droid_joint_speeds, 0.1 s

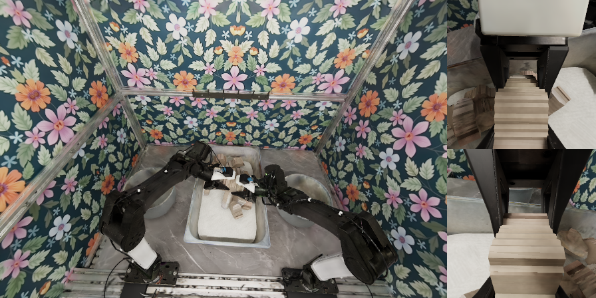R joints 30 83 46 9 -42 -33, 289 -11 195, 22 90 -37, 97 -16 20, 41. L joints -26 93 78 -43 46 64, 292 26 222, -1 -79 -61, -96 17 -20, 38. Camera -118 34 865, 69 2 -72, 4 -100 1

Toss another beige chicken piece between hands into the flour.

[0.00, 0.00, 0.01, -0.06, 0.01, -0.02, 0.62, 0.00, 0.00, 0.00, 0.00, 0.00, 0.00, 0.61]
